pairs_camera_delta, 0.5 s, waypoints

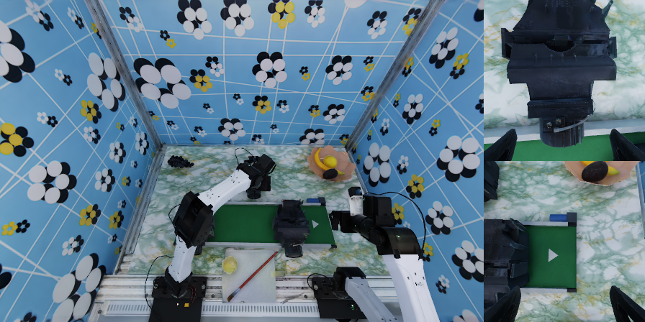R 374 204 739, -1 5 100, 100 0 1, 91. L 58 109 927, 8 23 97, 100 1 -8, 92. Camera 923, 0 -62 -78

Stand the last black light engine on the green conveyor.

R: position x=+0 y=+0 z=+0 rotation rx=-0.1 ry=+0.3 rz=+0.0 grip=+1 | L: position x=+2 y=+12 z=+47 rotation rx=-3.0 ry=-3.2 rz=+0.8 grip=+1
